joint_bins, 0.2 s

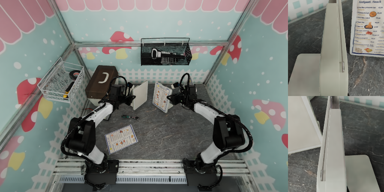R joints 9 96 62 -3 -31 -4, 436 -142 175, 57 63 -53, 59 -76 -27, 12. L joints -14 93 62 -5 25 10, 427 126 190, 61 -59 -54, -64 -76 10, 12. Camera -119 48 881, 62 0 -78, 0 -100 0

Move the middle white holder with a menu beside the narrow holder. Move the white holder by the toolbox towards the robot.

136 131 121 149 162 151 0 132 130 131 108 158 155 0
